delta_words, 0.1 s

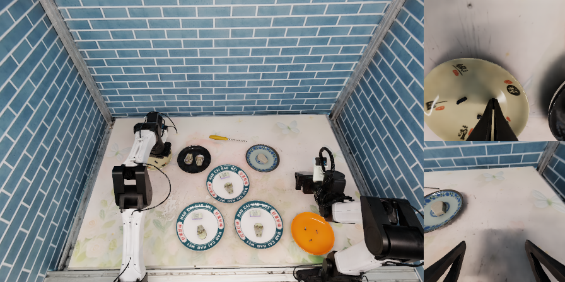R 385 851 483, -3 52 85, 100 3 2, 93. L -240 880 603, 0 98 20, 99 3 -15, 4. Camera 899, -1 79 62, 100 1 0

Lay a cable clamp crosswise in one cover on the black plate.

R right 0 L left 1 up 4 near 5 tipnear 2 close 4
